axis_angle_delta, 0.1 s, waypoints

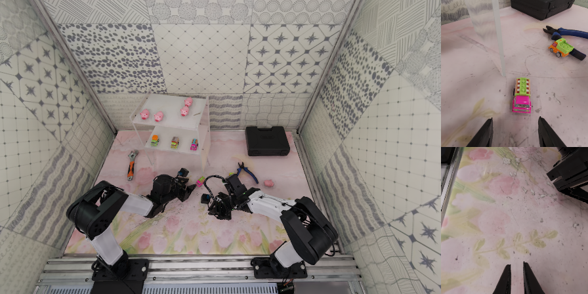R 202 -38 72, -1 71 -71, 100 -1 -2, 15. L 346 66 55, 65 -59 -48, -67 -75 2, 50. Camera -119 -69 903, 63 -1 -77, -1 -100 1

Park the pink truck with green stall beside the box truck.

right position: -0.1 0.0 -0.1; rotation: -0.41 0.71 0.58 0.4; gripper: 1.5
left position: -0.4 -0.8 0.5; rotation: -0.52 -0.59 -0.62 6.8; gripper: 4.9
